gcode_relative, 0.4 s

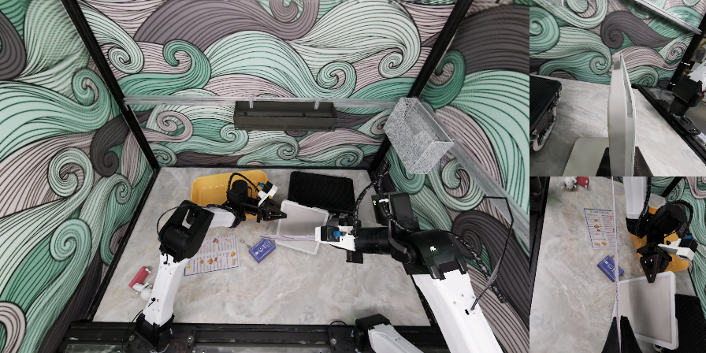R 186 -154 319, 32 71 -63, 92 -8 37, 0. L 366 -74 153, -29 -96 0, -91 28 30, 14. Camera -76 -2 852, 67 0 -74, 1 -100 1

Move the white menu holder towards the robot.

T1 G91 G1 X0.0 Y0.0 Z0.0 A0.0 B0.0 C0.0 S0.0
T2 G91 G1 X-0.3 Y3.0 Z37.9 A0.6 B-0.2 C0.2 S0.0
